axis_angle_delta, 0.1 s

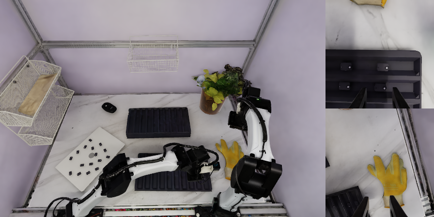R 331 -410 213, 28 -9 -96, -30 -95 0, 27. L 165 -240 48, 0 -45 -89, -100 3 -2, 30. Camera -121 -55 905, 63 -2 -77, -2 -100 0

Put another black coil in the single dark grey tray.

right position: 0.0 0.0 0.0; gripper: 2.7
left position: 0.5 1.7 5.4; rotation: -0.76 -0.23 0.61 6.8; gripper: 3.4
